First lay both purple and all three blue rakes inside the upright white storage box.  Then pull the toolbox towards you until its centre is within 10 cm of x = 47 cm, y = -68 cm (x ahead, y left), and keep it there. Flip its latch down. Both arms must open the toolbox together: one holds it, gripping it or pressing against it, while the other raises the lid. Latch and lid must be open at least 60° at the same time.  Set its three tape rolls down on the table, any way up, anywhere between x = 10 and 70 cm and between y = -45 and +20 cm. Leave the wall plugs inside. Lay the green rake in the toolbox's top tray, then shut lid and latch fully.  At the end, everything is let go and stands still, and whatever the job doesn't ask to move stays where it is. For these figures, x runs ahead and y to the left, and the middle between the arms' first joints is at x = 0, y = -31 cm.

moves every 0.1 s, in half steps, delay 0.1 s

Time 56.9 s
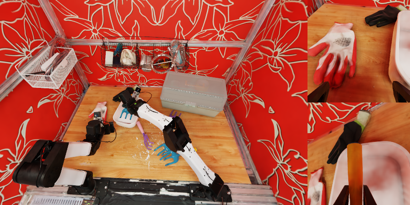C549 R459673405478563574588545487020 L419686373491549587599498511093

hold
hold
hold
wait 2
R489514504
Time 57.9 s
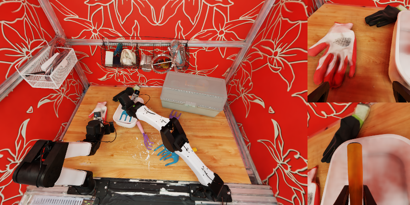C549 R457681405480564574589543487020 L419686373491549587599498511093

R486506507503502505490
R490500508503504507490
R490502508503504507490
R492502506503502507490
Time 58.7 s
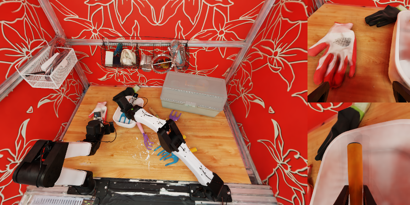C549 R454686406480564575589543487020 L419686373491549587599498511093

R496522501
R498522502
R498516502500502502514
R500510500500502502513
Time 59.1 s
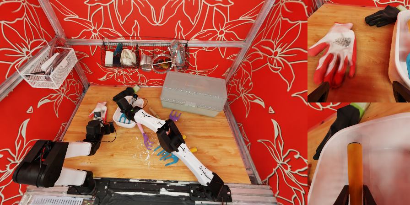C549 R454689406479563575589544488020 L419686373491549587599498511093

R500506500500502502512
R500508498
R500506498
R500506498
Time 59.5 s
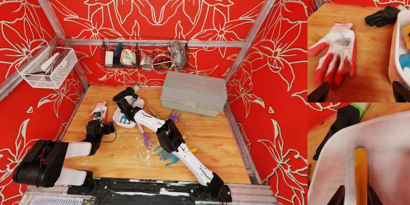C549 R454689406479562575589545488032 L419686373491549587599498511093

R502506498
R500506498
R500506498
R500504498
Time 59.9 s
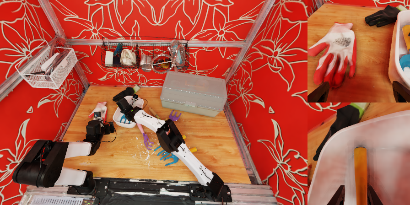C549 R454689406479562575588545487032 L419686373491549587599498511093

R500504498
hold
hold
hold
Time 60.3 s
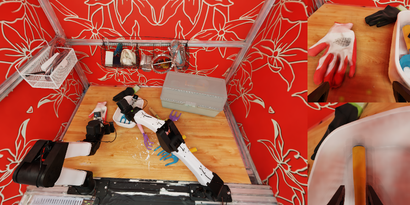C549 R454690406479563575588545487032 L419686373491549587599498511093

R500496502
R498494502
R498494502
R498494502
hold
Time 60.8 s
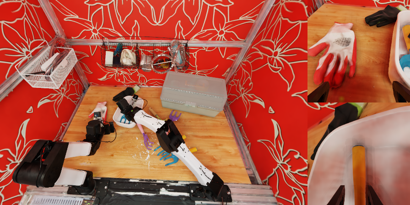C549 R454690406480563575589545487032 L419686373491549587599498511093

hold
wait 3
R502470498502500502500
R503440497505500505500
R505418495506500508500
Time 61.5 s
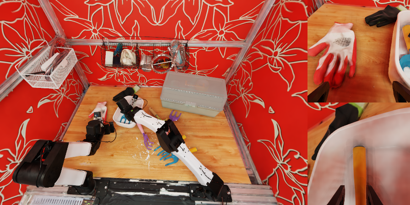C549 R454690406480563575589545487032 L419686373491549587599498511093

R505388495510500510500
R508362494511500513500
R506350493513500513500
R512352490513500513500
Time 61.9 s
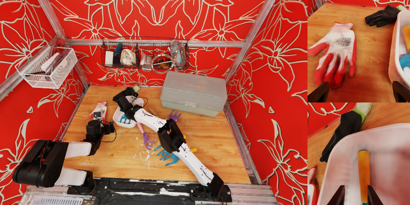C549 R454682406478561576587547487032 L419686373491549587599498511093

R517358487512500511500
R521370488512500509500
R541390483509502504500 L512480484495508503460
R558408478506504499500 L525462469490516506460
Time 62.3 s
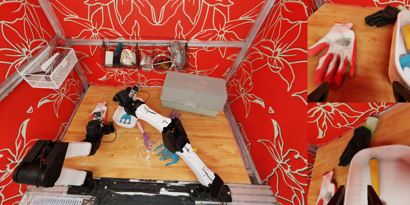C549 R455666405475557579585552490032 L419686372491549586599498511084

R575426476503506497500 L535442455488522508478
R581426479505506497500 L544442450483528511500
R586430480505506497500 L549464445477530513500
R589430485507508497500 L552482440470530516500
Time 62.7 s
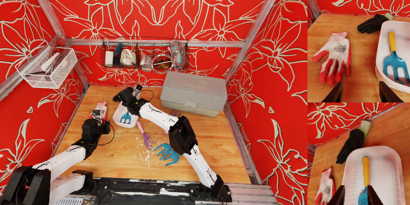C549 R463661399478560577587548488032 L424673368498548588600500502053

R589430485509508498500 L561494440467532517500
R588434483509508498500 L566494443467532517500
R585440478507506497500 L571498450471530518500
R585442476507506497500 L572500455474528517500
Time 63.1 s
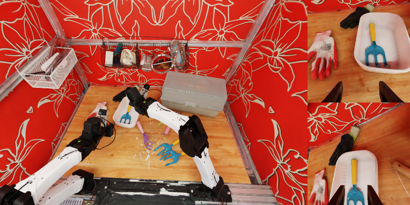C549 R476657396483561577588544484032 L436668361510557581599505484053

R590448473505508495540 L564506463478522518500
R595452468505508495540 L554508471482516516500
R586456472505506495529 L539506480487510513500
R589464469505506495509 L536502484489508512500
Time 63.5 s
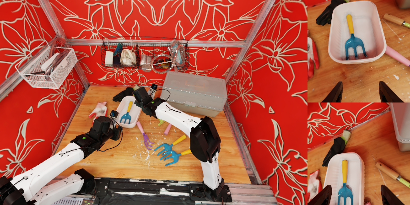C549 R487653391488562577589541481073 L449669355519567572594509467053

R590468465506508493505 L540496488492508510500
R590476463504508493500 L543494489492510508500
R593474461504508493500 L545494490492510508500
R595476460504508493500 L546494488492510508500
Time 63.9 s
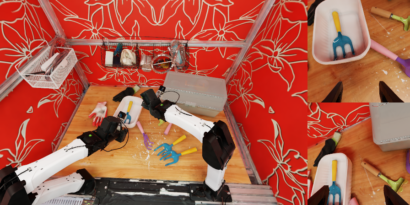C549 R499652386493563577590537478080 L457670352522571567590511459053

R596480458504508493500 L546494488492510508500
R594484457502506490500 L546494488492510508500
R596488456502506490500 L546494488492512508500
R594490457500506490500 L545496490492512508500
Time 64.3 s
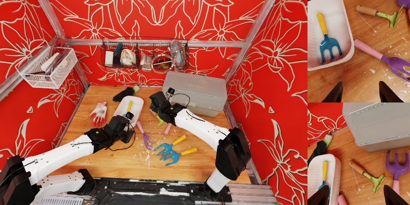C549 R512651380497564577591534475080 L466669350525575561586512450053

R596494456500508490500 L548496488492512510500
R596494456500508490500 L550498487492512510500
R594498456500506490500 L551498485492514508500
R596500458499506487500 L549498484490514508500
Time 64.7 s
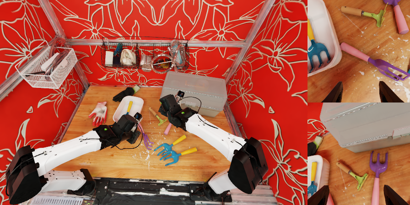C549 R525651374503565576591530471080 L475669348527579555581513442053

R595502460499506487500 L549498484490514508500
R591504461498504489500 L551498485490514508500
R593508459496504489500 L551500481490516510500
R593508459496504489500 L552502479488518510500
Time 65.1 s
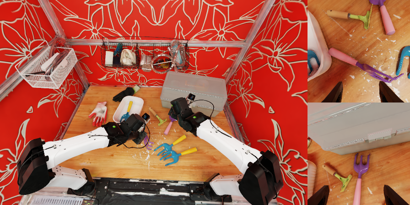C549 R539651370510565576591525467080 L484669347528582550576513436053

R584510462496502491500 L552502479488518510500
R584514464496500491500 L552504479488518510500
R584516465494498490500 L552504477487518511500
R579516467496498491500 L550504478487518511500
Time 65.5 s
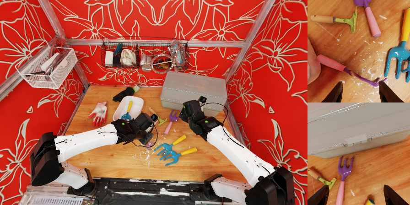C549 R554652365517565574590520462080 L493669345530585544570512429053

R577516468496498491500 L550504476487520511500
R577516468496496491500 L548506476487520511500
R574514472496496491500 L548506476487520511500
R576514474498496491500 L549506474487520511500
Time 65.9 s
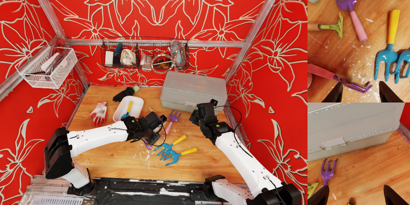C549 R568654362523566571589515457080 L502669343531588537563510423053

R571512475498494491500 L549506474487522511500
R569512477499494494500 L547508474487522511500
R568508478502494492500 L547508474487522513500
R568506480502492492500 L547510474487522513500
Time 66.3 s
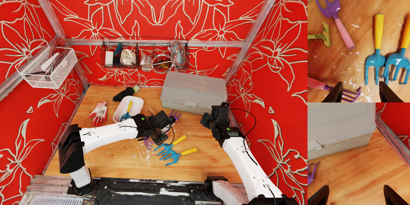C549 R583657358529568567588509453080 L512668341531590530556508417053

R565506484502492492500 L545510473487520513500
R567504486502492492500 L545512471486522515500
R567504486504492491500 L544512469486522515500
R564506488502492490500 L542512470486522515500
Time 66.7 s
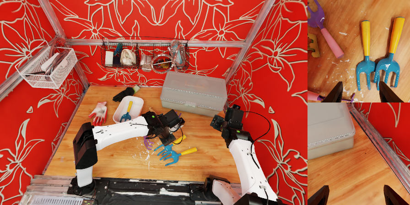C549 R597658354534568565586505449080 L522668339531592523547506412053

R566508488502492490500 L540518470486520515500
R566508490502490490500 L540522470486520515500
R566506490502492490500 L538526470486518515500
R537502498504490493500 L540538466486518515500
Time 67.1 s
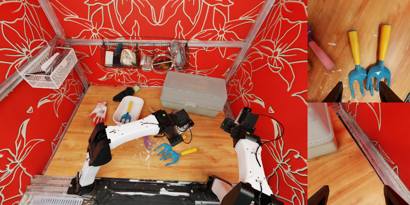C549 R609659351538568562585501447080 L530669337531594518540504409053

R509496506505488495500 L545548463486518515500
R494490509509488496500 L541560464489514514500
R490488508509490498500 L530564468491510512500
R492490506509492498500 L517560471493506511500
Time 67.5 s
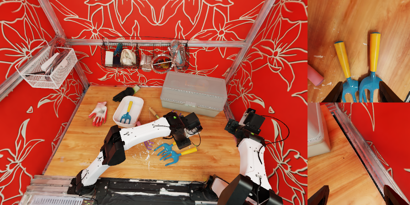C549 R615660350539569561585499447080 L540675334528595511533501406053

R493492505509492498500 L510538482494504507500
R493492503507494497500 L513528489
R494496501 L516524491
R496498499 L517528489
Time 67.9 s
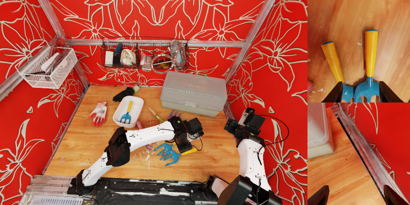C549 R614659351537566565587499451080 L542681332525596509531501405053

L517530487
L515530487
L515526489
L514526491
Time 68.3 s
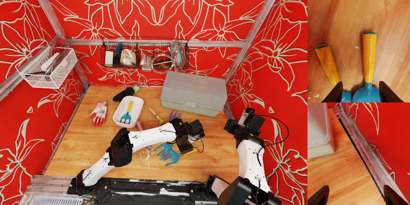C549 R613659351537566566587499451080 L544684331525596509530501405053

L514524491
L510520492
L508516492
L506512493
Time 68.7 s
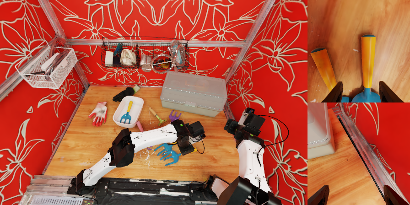C549 R613659351537566566587499451080 L545686331525596509531501405053

L504512493
L502512492
L502514492
L502512492
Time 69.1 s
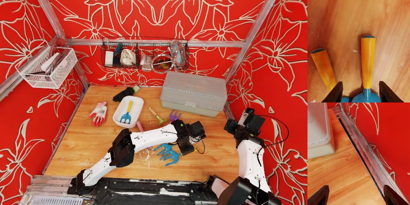C549 R613659351537566566587499451080 L545686330526596509531500405053

L501510494
L498504498
hold
L498496500
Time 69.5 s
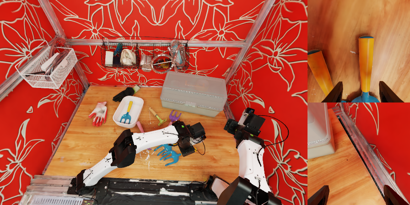C549 R613659351537566566587499451080 L546687330525596508530500405053

L496498499
L498498500
L496500499
hold
hold
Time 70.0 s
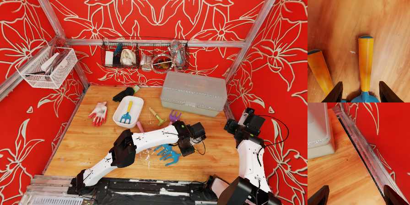C549 R613659351537566566587499451080 L546687330525596508531500405053

hold
L492522488
L489544477500502500500
L491556477
L505536487504502493500
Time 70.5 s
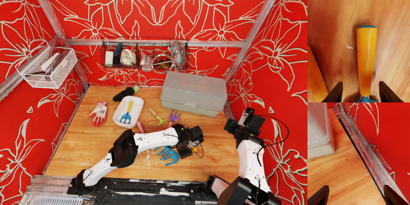C549 R613659351537566566587499451080 L543695327520598506530500405053

L520504500505500487500
L514502503502500490500
L510502502502500492460
L504502501501500496460
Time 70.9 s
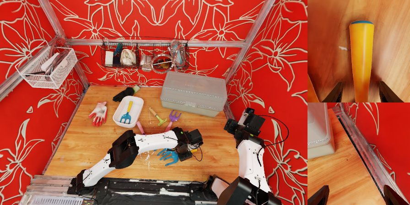C549 R613659351537566566587499451080 L544697327523597507530500405043

L500504498500500498467
L499504496500500500481
L498504498500500500482
L499502496500500500482
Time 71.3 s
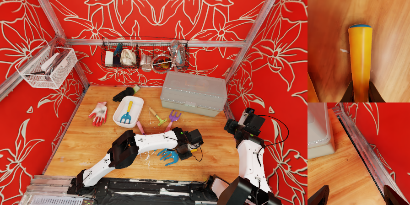C549 R613659351537566566587499451080 L544697327524597508530500405019

L497478495
L497452497
L493428494
L489406493
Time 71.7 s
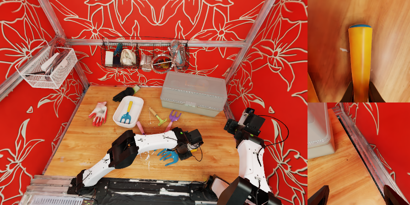C549 R613659351537566566587499451080 L544696326523597508530500405019

L489390495
L484380496
L480372496504500493490
L480368496504500493490
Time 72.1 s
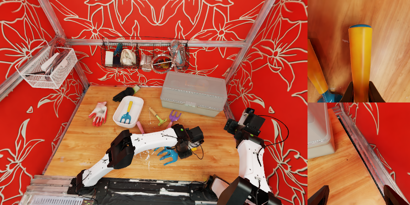C549 R613659351537566566587499451080 L542688325521597506530500405019

L484396496504500493490
L490424500503500495490
L492452500
L496462501
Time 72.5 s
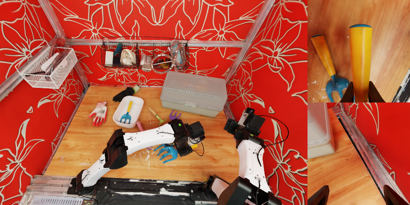C549 R613659351537566566587499451080 L540678325523597507530500405019

L502460502503500495490
L505460503504500493490
L505464505504500493490
L502474502
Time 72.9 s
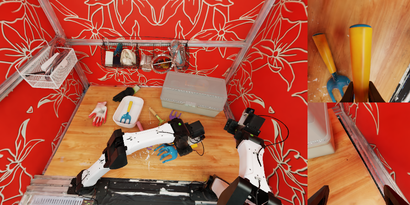C549 R613659351537566566587499451080 L540676325523597507530500405019

L500482502
L500488502
L502494502
hold
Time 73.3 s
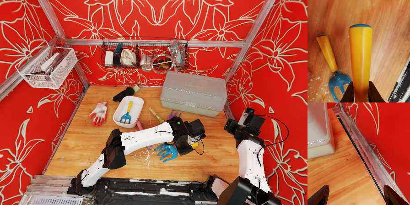C549 R613659351537566566587499451080 L540673325524597507530500405019

hold
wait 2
L481502522500494500490
L462502543500488500490
L445502555500482500490
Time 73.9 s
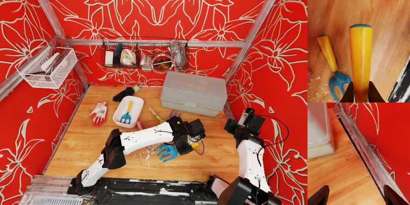C549 R613659351537566566587499451080 L539672325524597507530500405019

L439502570500478500490
L440504575500476498490
L443510571500476498490
L442514567500478500490
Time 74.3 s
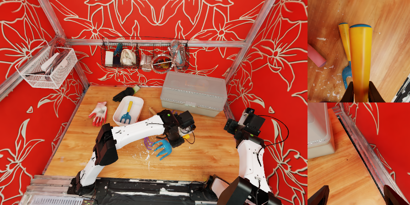C549 R613659351537566566587499451080 L529671334523597510540500408019

L442514567500478500490
L442512567500478500490
L440512566500478500490
L440512566500478500490
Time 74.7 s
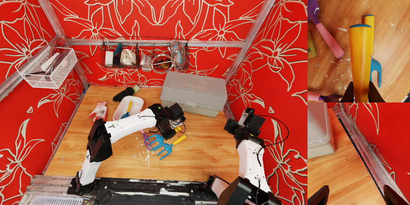C549 R613659351537566566587499451080 L521671343522597512549499413019

L438512564500478500490
L438512564500478500490
L437514564500478500490
L437514564500478500490
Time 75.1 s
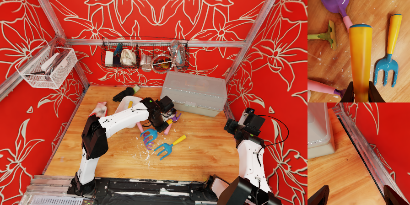C549 R613659351537566566587499451080 L510671355521597515560499420019

L437514564500478500490
L437514564500478500490
L437514562500478500490
L437514562500478502490
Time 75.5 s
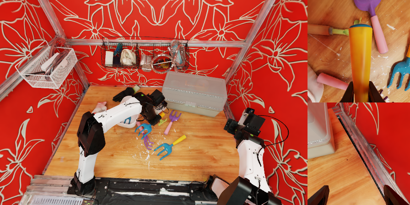C549 R613659351537566566587499451080 L500671365519596518569499428019

L435514561500480502490
L435514561500480502490
L437514564500478502490
L438514566498480502490
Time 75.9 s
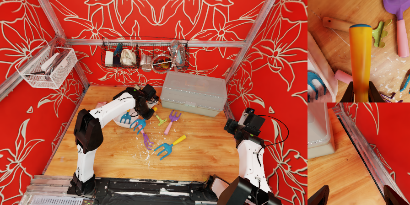C549 R613659351537566566587499451080 L490671375517596520578499437019

L440514568498480502490
L438524566495480503490
L435540561490480506490
L434548557488480508490
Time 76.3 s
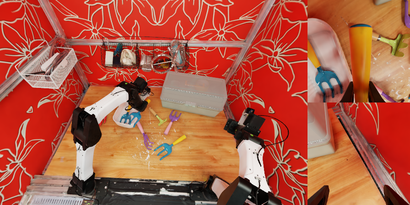C549 R613659351537566566587499451080 L480666386517595526585499447019

L434546557490480506490
L433542559490480506490
L433540559490480506490
L443558551491482504490
